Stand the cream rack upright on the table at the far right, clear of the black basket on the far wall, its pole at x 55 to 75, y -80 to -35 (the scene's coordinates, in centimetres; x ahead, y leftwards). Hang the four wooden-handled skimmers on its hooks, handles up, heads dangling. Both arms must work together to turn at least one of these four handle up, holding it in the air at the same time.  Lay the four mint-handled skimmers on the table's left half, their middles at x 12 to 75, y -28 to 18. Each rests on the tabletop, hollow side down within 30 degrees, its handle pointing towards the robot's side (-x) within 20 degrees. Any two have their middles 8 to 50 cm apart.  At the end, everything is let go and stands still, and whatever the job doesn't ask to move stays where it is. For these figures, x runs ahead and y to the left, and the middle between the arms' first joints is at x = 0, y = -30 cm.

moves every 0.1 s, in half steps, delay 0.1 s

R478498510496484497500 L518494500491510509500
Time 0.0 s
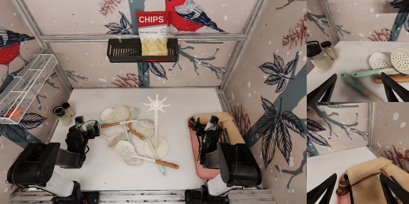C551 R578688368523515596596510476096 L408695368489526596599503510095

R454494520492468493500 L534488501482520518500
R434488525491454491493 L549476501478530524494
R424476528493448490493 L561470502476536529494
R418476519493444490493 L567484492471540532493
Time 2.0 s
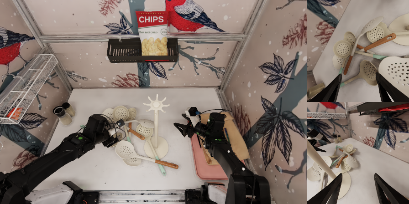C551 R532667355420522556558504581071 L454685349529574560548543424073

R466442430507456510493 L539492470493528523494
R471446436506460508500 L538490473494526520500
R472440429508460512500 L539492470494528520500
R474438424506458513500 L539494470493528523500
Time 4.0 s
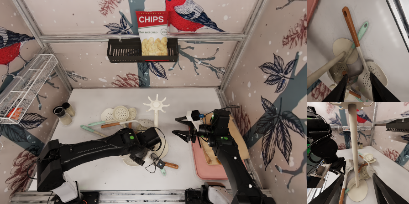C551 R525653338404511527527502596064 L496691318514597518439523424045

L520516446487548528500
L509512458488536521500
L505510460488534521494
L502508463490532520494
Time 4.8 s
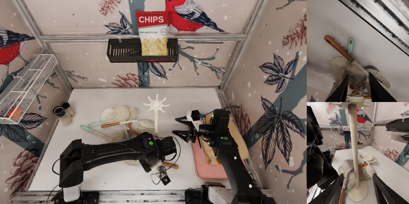C551 R525653338404511527527502596064 L502695310503599510416508446040

L499504471490522516500
L499506470490522516500
L496506469490522516500
L493504472491518513500
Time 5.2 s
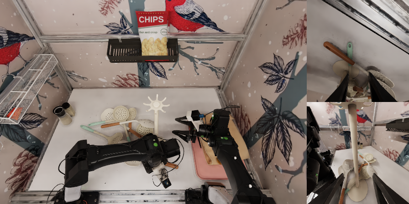C551 R525653338404511527527502596064 L504696308500600509411504454040

L491502478492512511500
L490500483493508508500
L490500485493506508500
L490500485493504508500
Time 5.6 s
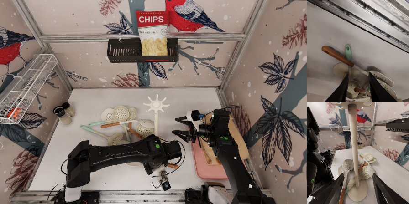C551 R525653338404511527527502596064 L504696307498600508409502458040

L490500485493504508500
L492500488494502505500
L494500492495502504500
L496500495
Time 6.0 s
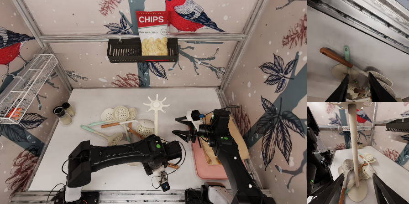C551 R525653338404511527527502596064 L503696305496600506409499459040

hold
hold
hold
hold
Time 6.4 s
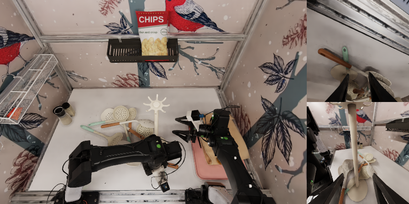C551 R525653338404511527527502596064 L503696305495600505409497459040

L505506502
L510510502
L512514503501500497500
L515514504
L516514506501500493500
L518516505501500493500
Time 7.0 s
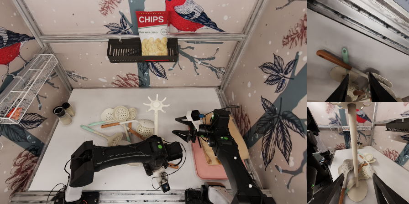C551 R525653338404511527527502596064 L504698305495600505409497459040

R494500501500498500494 L515518504
R489500501500496500494 L513522505
R486502502 L511524504
R480500501500494500500 L511524504
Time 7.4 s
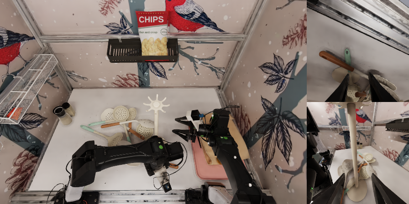C551 R525653339404511526527502596059 L506700305496600505409498459040

R479500501500492500500 L511522504500500496500
R479502501498492501500 L512520503
R481500502498494501500 L511518504
R482498500 L508522503
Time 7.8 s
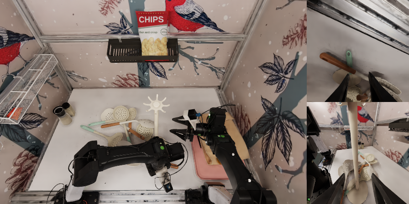C551 R522654339403511523523502597059 L507701306497600505409500460040

R480498501500494500500 L508524503
R480500501498494501500 L509524505501498497500
R479502503498494501500 L511524504
R479502503498494501500 L511522504
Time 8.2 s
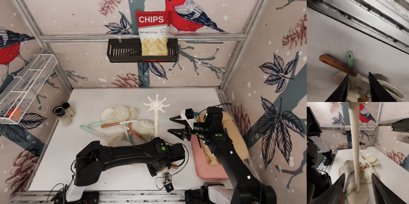C551 R519654339403511520520502598059 L509704306498600505408500460040

R479500501500494500500 L508524503501498497500
R483500502500494500500 L508524503
R483498502 L508522503
R483498502500494500500 L508524503501498497500
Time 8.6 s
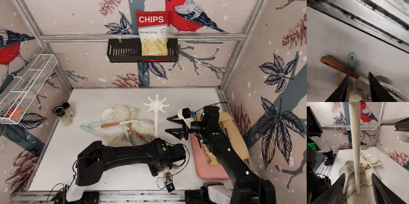C551 R516654340402511517517502598059 L510705307499600505408501460040

R479500501498494501500 L508526503
R479500501498494501500 L510524502
R479500501498494501500 L508526503501500497500
R479500501 L508526503
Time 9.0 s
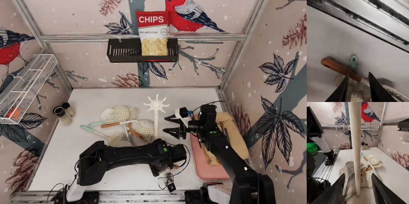C551 R514654340402511514515502599059 L511707307500600505408502460040

R483498502500496500500 L505522502
R483498502500496500492 L505522502499498498500
R483498502500496500492 L504524500
R480500501500498500495 L504526500
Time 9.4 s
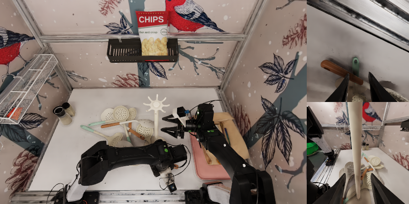C551 R511654341401511512512502599051 L513709307501600505408503460040

R478502500 L504526503501498497500
R479502501498498501500 L504526503
R481504502 L504524503
R483506502496500500494 L504522503
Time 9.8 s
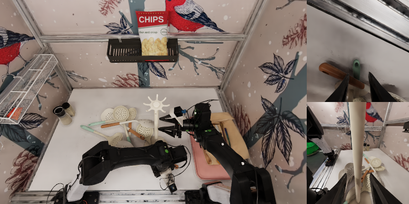C551 R508654341401511511511501599051 L514712307501600506409504460040

R482504500498500501494 L501524502
R479502499 L498524501
R479506501 L498524501
R479508501 L498524501
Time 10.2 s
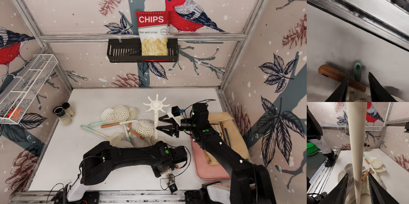C551 R505654341401510510510500599045 L514713307502600506409504460040

R485508501 L498522501
R491508500 L498524501
R496506500 L498528501
R495508498 L496530502
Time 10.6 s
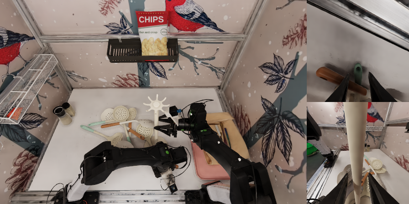C551 R504654342401510511511500599045 L515715308502600506409504460040

R496508497 L496532502
R496508495 L496532502
R496508497 L499532503
R498508496 L499526503
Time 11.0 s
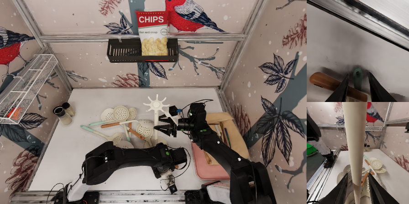C551 R503654342401510511511501599045 L514718307502600505409504460040

R499508498 L497520504
R501508497 L497518504
R500500500 L500500500500500500500
R500500500
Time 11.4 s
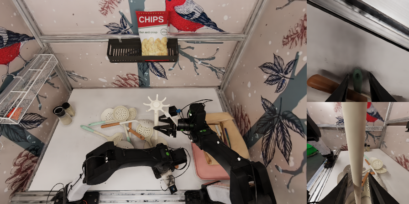C551 R503655341401510511511502599045 L515718307502600505408504460040

hold
hold
R500500500500500500460 L503500501501500497460
R500502500499500498460 L503500501501500497460
R500502500499500498476 L503500501500500500481
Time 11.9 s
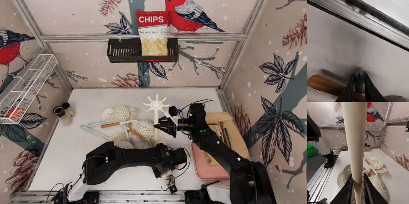C551 R503655341401510510511501599018 L515718308502600506408504460020

R500502500499500498482 L500500500500500500481
R501502502499500498482 L500500500500500500481
R500502500499500498482
R500498500 L500494500503500501490
R501494502 L498488501
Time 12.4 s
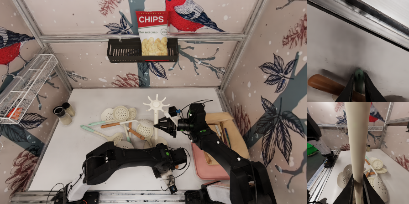C551 R503655341401511510510501599018 L515718307502600505408504460020

R510490506497504499490 L500482500505500502490
R519486511498508501490 L501474502508500503490
R541486520498518501490 L502476504508500503490
R560486529498526501490 L501480506507498501490
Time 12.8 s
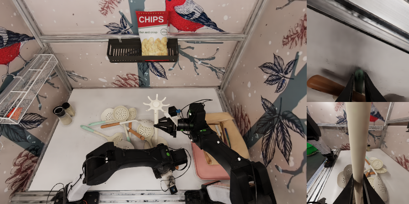C551 R504655342401511511511501599018 L515717306502600505408504461020

R575486535498534501490 L498486510507498501490
R577488531501532502490 L496488511507496501490
R572484539504534503490 L496488511507496501490
R570480548504538503490 L497488512507496501490
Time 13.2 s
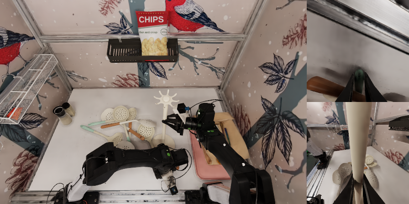C551 R516654348405512529529503596018 L515717306502600505408504461020

R550480538504530503490 L496488511507496501490
R539474552505532502490 L496488511507496501490
R534466566507536501490 L496490511507498501490
R533464573509536500490 L498490510
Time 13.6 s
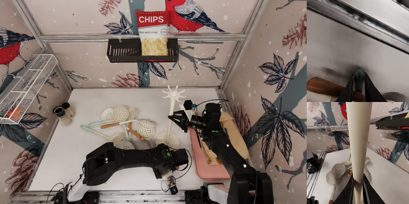C551 R521654354409513540541506591018 L515716307501600506408503461020

R539458590512542501490 L499492507
R541452598513546500490 L500492504
R539450594515544499490 L501494502
R537446600518544500490 L502498499
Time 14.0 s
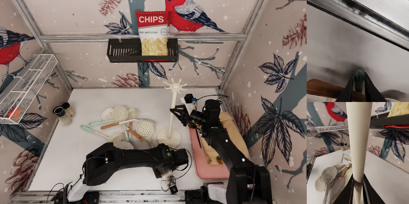C551 R525654366419516556558508581018 L515716308500600509408503460020

R533444602520542499490 L502502499496500497490
R531442601521538501490 L504506498496500495490
R527440602521538501490 L504510498494500496490
R523440602522536500490 L503514496493500495490
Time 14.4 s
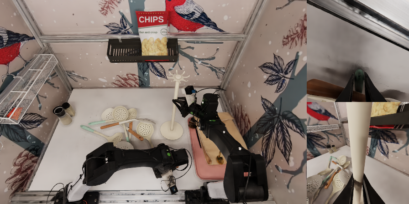C551 R529653380430518569571508570018 L515716308500600509408503460020

R521438599522534500490 L502516495491500495490
R521438599523532502490 L501516493491502495490
R522438600523534502490 L501514493491502495490
R523436598523532502490 L499514494492502497490
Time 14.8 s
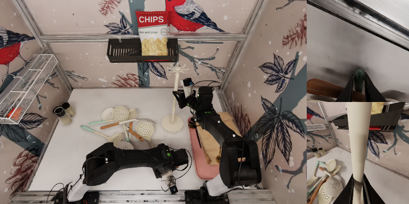C551 R530653393439519577579507561018 L515716307500600509408504460020

R533436595523534502490 L499514494492502497490
R543436595523534502490 L499512494492502497490
R549436587523534502490 L499510494492502497490
R564438578523534502490 L500506496495500498518
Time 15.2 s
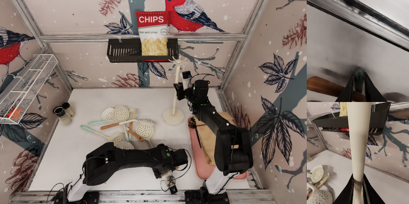C551 R534653408453519586588504547018 L514718307501600507408503460020

R581438566521534503490 L503502496496502497518
R583438557521532503490 L504500498499502498515
R601438549521532501490 L503482496
R609440541521532501490 L501464497
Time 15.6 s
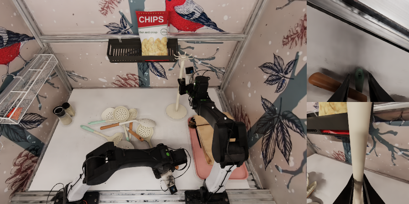C551 R543653416465519592594504535018 L515718307501600506408504460036

R604442532521528499490 L501450497
R603446530521528499490 L504434498
R602452528521526499490 L505424497
R590452525521522497490 L501432497
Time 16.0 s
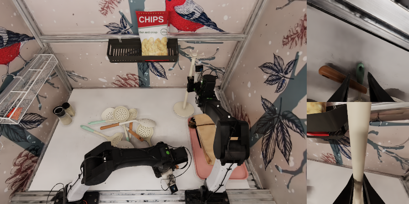C551 R557653420476519595597504523018 L516711308503600506408505460036

R570474520521516497490 L498428496498496501500
R550494516521512497490 L496424495497494504500
R530496512518508496490 L496438495497494504500
R521504507516506497490 L503454496496478502500
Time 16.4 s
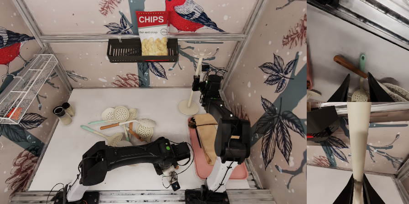C551 R564653422482515597598504518018 L517700308505600507409507460036

R520512506512506497490 L504474500497462504500
R520512504510506497490 L514482502497450504500
R518510505507506497490 L520494504497444504500
R518510505505504497490 L517512503496440506500
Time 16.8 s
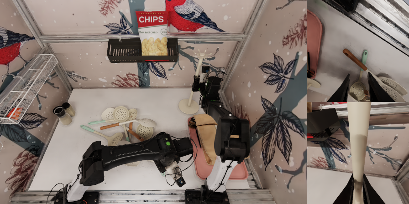C551 R564654422482512598598503518018 L520692309508599508417511445036

R518510505505504497490 L512524503495438509500
R518510505504504498490 L511522504495438509500
R518510505504504498490 L513518505497440508500
R517510503 L506520504499454507500
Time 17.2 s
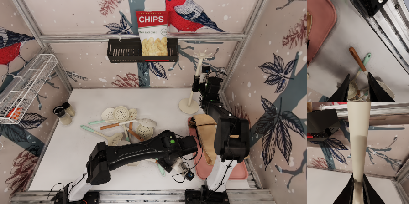C551 R564654422482510598598502517018 L523692310507600507436510424036

R514508502 L505522502500456509500
R511508499 L504522505500454509500
R507508501 L509522505499460507500
R504508500 L508522503499454507500
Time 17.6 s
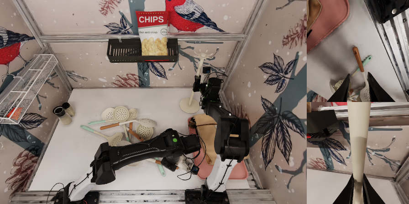C551 R566654422483509598599502517018 L525691311506600508452510413036

R504508500 L506522504499450507500
R503508501 L506524504502460508500
R502506499 L498528501502472508500
R503508501 L493530499501484511500
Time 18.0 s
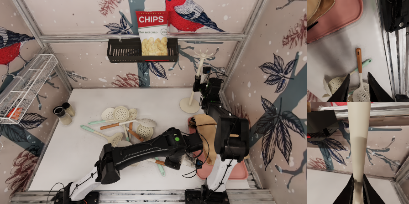C551 R566654422483509598599502517018 L527690311506599508468510406036

R503506501 L495530498501490511500
R502506499 L496528497501494511500
R502506499 L497528499502496508500
R503506501 L499524498502498508500
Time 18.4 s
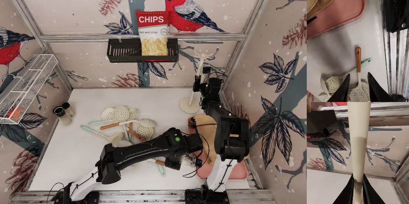C551 R566654422483509598599502517018 L526691311504600508471509405036

R502506499 L501516497
R502506499 L501510497
R502506499
R502506499 L502494499
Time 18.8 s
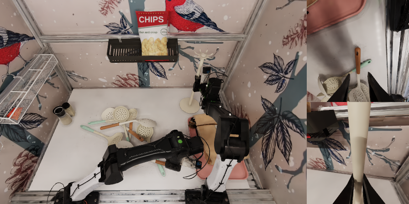C551 R566654422483509598599502517018 L526695311500600508472508404036

R502506499 L503492501
R502506499 L503494501
R502506499 L500496500
R502506499
